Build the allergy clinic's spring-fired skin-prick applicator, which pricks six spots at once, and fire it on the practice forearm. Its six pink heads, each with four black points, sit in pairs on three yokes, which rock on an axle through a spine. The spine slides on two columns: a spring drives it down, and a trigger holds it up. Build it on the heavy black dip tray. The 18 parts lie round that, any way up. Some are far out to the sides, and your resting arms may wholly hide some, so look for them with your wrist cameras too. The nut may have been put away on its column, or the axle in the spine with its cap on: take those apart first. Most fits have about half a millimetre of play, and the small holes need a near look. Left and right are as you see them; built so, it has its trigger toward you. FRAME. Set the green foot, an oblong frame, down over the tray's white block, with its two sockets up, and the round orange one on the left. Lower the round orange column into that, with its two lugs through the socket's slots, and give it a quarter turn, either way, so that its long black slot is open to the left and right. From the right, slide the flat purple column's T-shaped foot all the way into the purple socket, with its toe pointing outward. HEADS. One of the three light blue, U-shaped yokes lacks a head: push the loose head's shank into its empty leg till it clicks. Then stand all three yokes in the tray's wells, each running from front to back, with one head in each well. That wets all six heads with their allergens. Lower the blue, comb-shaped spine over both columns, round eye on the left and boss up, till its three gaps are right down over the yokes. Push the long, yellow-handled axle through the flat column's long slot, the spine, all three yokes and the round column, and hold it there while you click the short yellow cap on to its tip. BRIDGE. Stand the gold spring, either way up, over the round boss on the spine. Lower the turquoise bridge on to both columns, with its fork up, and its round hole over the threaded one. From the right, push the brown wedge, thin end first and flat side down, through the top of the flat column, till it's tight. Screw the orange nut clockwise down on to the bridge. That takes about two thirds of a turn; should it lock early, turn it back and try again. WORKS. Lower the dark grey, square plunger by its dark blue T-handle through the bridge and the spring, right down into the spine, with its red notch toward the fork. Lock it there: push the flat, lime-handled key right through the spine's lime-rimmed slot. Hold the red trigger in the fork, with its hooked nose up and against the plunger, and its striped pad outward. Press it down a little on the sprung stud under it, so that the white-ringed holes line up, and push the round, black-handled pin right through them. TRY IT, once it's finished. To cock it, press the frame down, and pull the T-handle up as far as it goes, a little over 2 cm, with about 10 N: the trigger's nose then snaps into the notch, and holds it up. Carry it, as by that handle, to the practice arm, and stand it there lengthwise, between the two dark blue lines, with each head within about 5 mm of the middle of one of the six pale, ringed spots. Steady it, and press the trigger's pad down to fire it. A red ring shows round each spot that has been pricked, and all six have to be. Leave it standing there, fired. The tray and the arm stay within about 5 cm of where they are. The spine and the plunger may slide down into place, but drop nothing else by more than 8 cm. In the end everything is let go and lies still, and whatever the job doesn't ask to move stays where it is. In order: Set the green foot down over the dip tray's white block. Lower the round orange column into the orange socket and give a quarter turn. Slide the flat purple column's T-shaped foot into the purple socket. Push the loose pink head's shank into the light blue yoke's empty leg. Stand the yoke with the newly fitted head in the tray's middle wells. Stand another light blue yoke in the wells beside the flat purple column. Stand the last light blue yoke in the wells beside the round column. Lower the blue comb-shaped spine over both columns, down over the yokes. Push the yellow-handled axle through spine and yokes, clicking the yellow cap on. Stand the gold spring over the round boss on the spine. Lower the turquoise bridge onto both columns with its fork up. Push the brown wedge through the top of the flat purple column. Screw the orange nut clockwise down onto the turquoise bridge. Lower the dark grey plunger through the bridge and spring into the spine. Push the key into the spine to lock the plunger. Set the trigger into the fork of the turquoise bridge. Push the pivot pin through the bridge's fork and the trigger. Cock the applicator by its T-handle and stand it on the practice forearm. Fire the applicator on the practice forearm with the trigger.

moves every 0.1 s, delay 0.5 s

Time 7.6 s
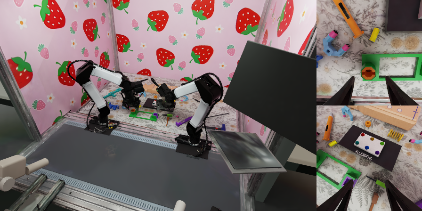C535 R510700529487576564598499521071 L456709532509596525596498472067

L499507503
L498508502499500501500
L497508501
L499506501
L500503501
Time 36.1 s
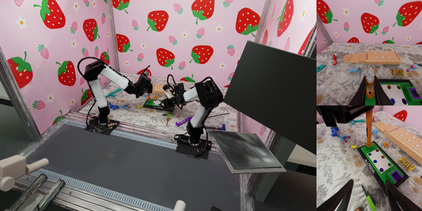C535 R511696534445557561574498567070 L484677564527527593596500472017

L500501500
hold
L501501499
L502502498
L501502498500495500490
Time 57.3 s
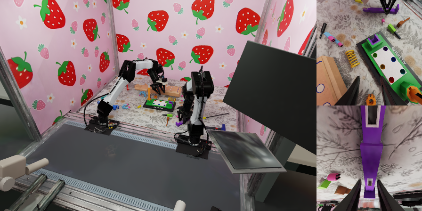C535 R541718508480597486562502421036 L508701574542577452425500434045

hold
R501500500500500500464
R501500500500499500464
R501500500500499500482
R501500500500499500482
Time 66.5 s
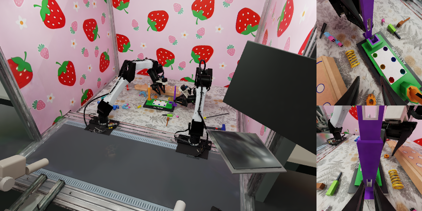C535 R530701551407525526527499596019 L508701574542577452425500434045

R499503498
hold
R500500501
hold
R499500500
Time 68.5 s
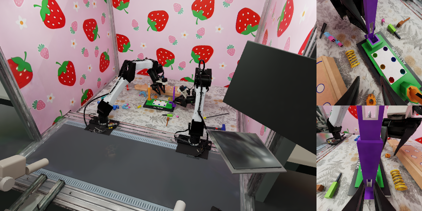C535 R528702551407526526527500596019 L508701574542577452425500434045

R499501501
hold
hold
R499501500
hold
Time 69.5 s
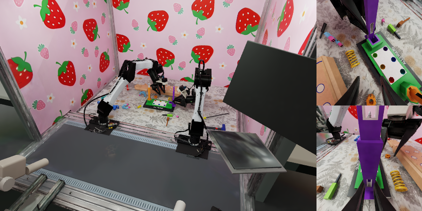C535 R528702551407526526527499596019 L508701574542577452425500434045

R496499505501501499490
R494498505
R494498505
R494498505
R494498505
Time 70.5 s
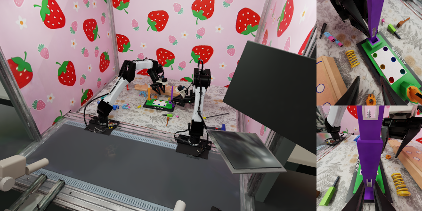C535 R525703552407526527528500596019 L508701574542577452425500434045

R495499502
R497500501
R498499501
R498499501
R498499501
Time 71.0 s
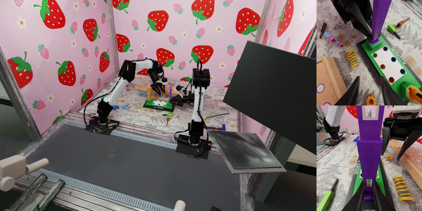C535 R522702552407526527528499596019 L508701574542577452425500434045

R498499501
R498499501
R498499501
R498499501
R498499501
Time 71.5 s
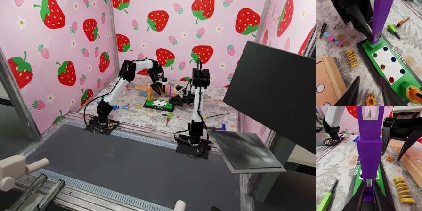C535 R522703553407526527528500596019 L508701574542577452425500434045

R498499501
R501499501500500500514
R504499501500500500512
R504499501500500500510
R503498501
R503498502
R503497503
R504497503
R504497503
R502497503
R501497503
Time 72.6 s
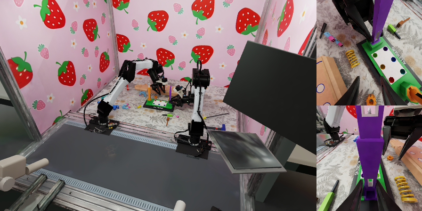C535 R522703552407527526528501596030 L508701574542577452425500434045

R501498502
R501498501
hold
hold
R503500495499499500500 L493500502500499504500
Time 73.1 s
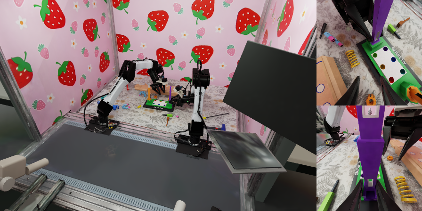C535 R522703552407527526527500596030 L508701574542577452425500434045

R504501488497497500500 L487501503500498509500
R512499487497498500500 L480498510503495513500
R518496487497499500500 L476496517506494516500
R520496489496503497500 L477495528511491517500
R518496489494505494500 L479492537515489516500
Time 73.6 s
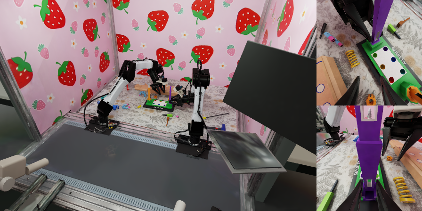C535 R522703552407527526527500596030 L508701574542577452425500434045

R509497481491507489500 L483496541518487515500
R504502474489508485500 L484501543518486516500
R502509465486511483500 L483505541517484517500
R504514463484515482500 L482504541517483517500
R507519462483518482500 L475510532514483519500
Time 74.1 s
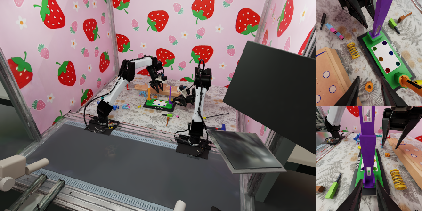C535 R529701551409530528530501596030 L504696580536586463430499429045

R509520463485519483500 L471514526512482521500
R512522467487520484500 L465518517509483523500
R514524469488521485500 L462513512508483523500
R514525473490521487500 L459508506509485523500
R515526475492521488500 L458501503510486522500
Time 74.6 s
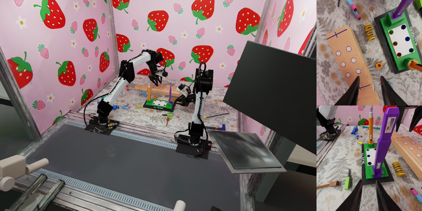C535 R531698540418546535540502592030 L501691592529595488440508420045

R516525478494520489500 L457500501510487522500
R516523481495519491500 L460501503511488520500
R513520486497515493500 L464506505512489519500
R509517489498512495500 L468508506513491517500
R506514493498508496500 L479503510512493512500
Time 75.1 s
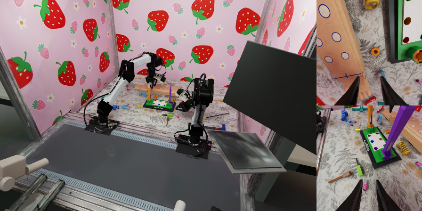C535 R534702526438563546561502579030 L486699594499600495455495411045

R504511497498505497500 L484502512513495509500
R504509499498504498500 L487501513513495507500
R503508499498503498500 L486503510512496507500
R502508499499503498500 L490501510511496506500
R502508499499502498500 L493499509510497504500
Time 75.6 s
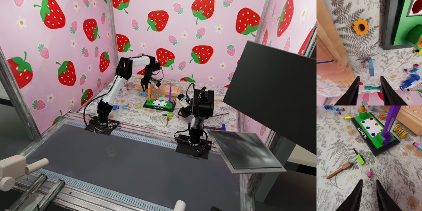C535 R537707519450568553572499569030 L473703591476597499467491406045

R502508499 L494498507508498504500
R502506500 L493498505507499504500
R501504500 L493498504506499504500
R500503500 L492498503506499504500
L494496504506499503500
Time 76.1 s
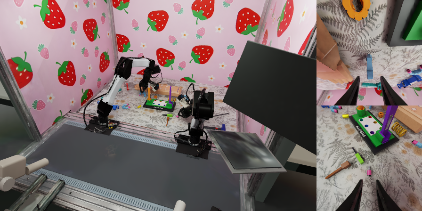C535 R538708519452569554574498568030 L469706592470595503471495404045

L496495505506499502500
L498493507506500502500
L498493507505500501500
L498493506505500502500
L498494506505500502500
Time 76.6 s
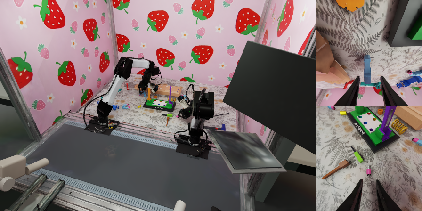C535 R538709519454570554575498567030 L466709590466594504473495404045

L498494506505500501500
L499495504504500500500
L499497502
hold
L500503500
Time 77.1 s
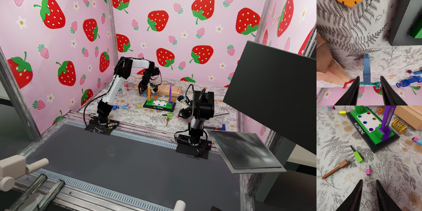C535 R538709519454570554575498567030 L466708591466594505473496404045

L500503499
L500503499
L500503499
L500503499
L500502499
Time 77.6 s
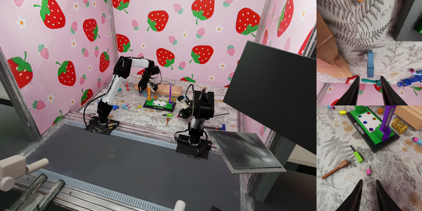C535 R538709519454570554575498567030 L466706592465593510473500404045

L500502499
L500502499
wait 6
L502503502500501499500
L503505505501501498500
L502511506
L500516507
L499514506
L498514504
L496515504
L494515503
L494512504499501501500
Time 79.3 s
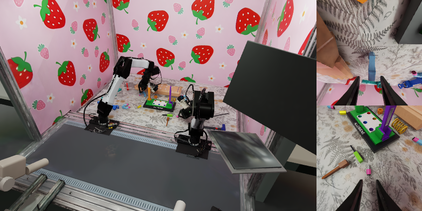C535 R538709519454570554575498567030 L466708593466594511473502404045

L494510504
L494510503
L492511501498500502500
L494508501
L496505503
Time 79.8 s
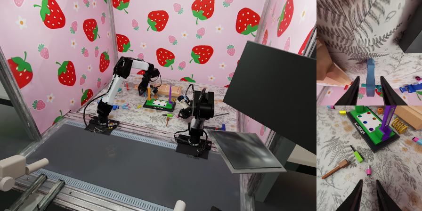C535 R538709519454570554575498567030 L466712592466594511472501404045

L496505502
L496505503
L496505502
L496505502
L497505502
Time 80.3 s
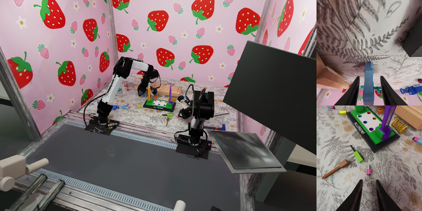C535 R538709519454570554575498567030 L465714592466593510472500404045

L498504501
L499502501
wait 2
L500499501500500500460
L500499501500500500460
L501499501500500500477
L501499501500500500489
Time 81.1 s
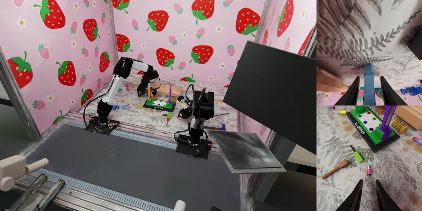C535 R538709519454570554575498567030 L464716593465593509472499404045

L501499501500500500489
L500499500500500500489
hold
hold
hold
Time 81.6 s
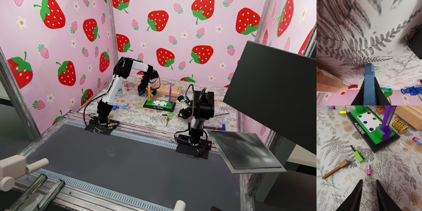C535 R538709519454570554575498567030 L464716593465593509472499404013

hold
L498495497499500501490
L496491495497500502490
L496481494497500502490
L498473494497499500490
L497463493498497497490
L496455491498496494490
L496461492499496494490
L496454490501494490490
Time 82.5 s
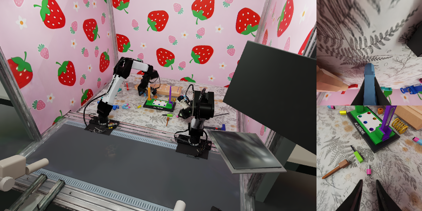C535 R538709519454570554575498567030 L463714593464593508472498404013

L496451488501492487490
L497451487501491487490
L498447486501490484490
L501447486501490482490
L502450485501490482490
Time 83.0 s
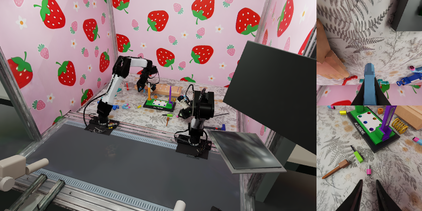C535 R538709519454570554575498567030 L462704592467594505475497403013

L505448486502489480490
L508447486503488477490
L509457488502490481490
L511457487502490478490
L514455485501490476490
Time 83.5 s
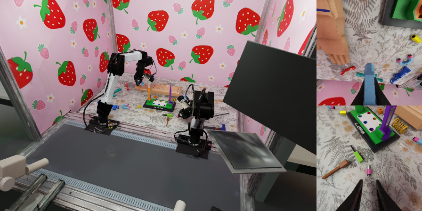C535 R538709519454570554575498567030 L460688589482598504485501401013

L515454478498488473490
L515452472497487471490
L517458464494488471490
L518466458490488471490
L524477457488490471490
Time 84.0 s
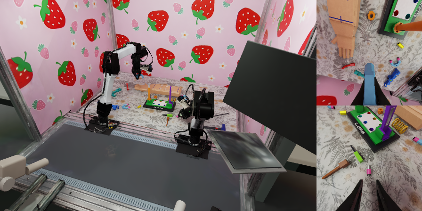C535 R538709519454570554575498567030 L461674586503600505498505400013

L530484460488491470490
L535490463489492469490
L539493464490492468490
L534490476495495474490
L535492477495496474490
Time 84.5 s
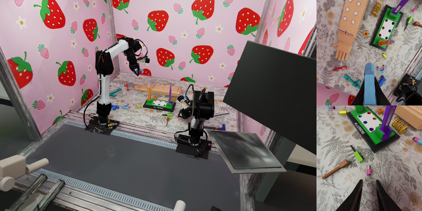C535 R538709519454570554575498567030 L464662573531595498513494401013

L536495477495497474490
L532499474494498476490
L532499473494500477490
L533499474494500476490
L533503471493501476490
